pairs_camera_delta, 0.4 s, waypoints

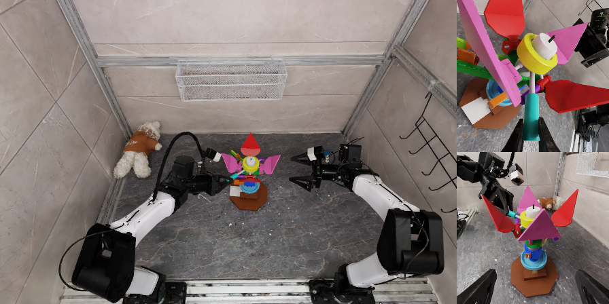R 233 60 809, -96 -7 28, 24 -75 61, 86. L -1 101 814, 87 -3 49, 49 13 -86, 15. Camera 897, 0 -64 -77

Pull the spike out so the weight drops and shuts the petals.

R: position x=+0 y=+0 z=-1 rotation rx=+0.0 ry=+0.2 rz=-0.6 grip=-1 | L: position x=-15 y=+12 z=-7 rotation rx=-0.8 ry=+0.1 rz=+0.1 grip=-15
